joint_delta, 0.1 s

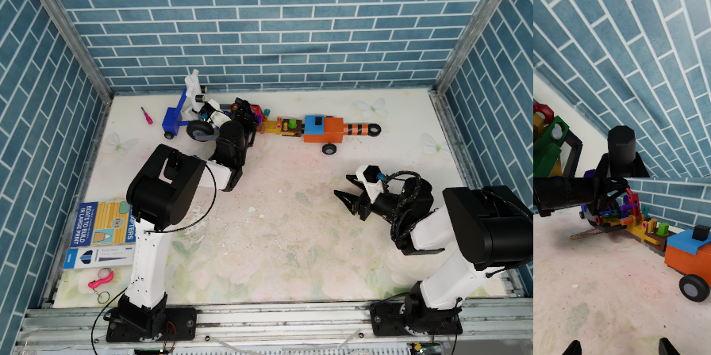R joints 2 99 14 67 -46 -14, 318 -172 80, 63 74 -22, 76 -65 0, 55. L joints -26 129 69 61 -20 -59, 555 91 136, 99 -12 -1, -5 -51 86, 16. Camera -100 31 833, 51 0 -86, -2 -100 -1

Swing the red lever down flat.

R500500500500500500501 L495497506491499510484
